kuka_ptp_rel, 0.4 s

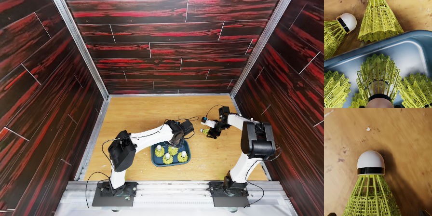R joints -5 105 62 -37 -17 -61, 351 -282 35, 18 28 -94, 85 -52 1, 75. L joints -59 109 88 -62 -9 -45, 226 -13 113, 19 -3 -98, -22 -97 -1, 24. Camera -118 45 884, 63 2 -77, 0 -100 -2

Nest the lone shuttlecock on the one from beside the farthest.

R: PTP_REL {A1 0.04, A2 0.34, A3 0.29, A4 -0.29, A5 0.01, A6 -0.08}
R: GRIP(61.4)
L: PTP_REL {A1 -0.04, A2 0.10, A3 0.08, A4 -0.06, A5 0.01, A6 0.00}
L: GRIP(18.0)
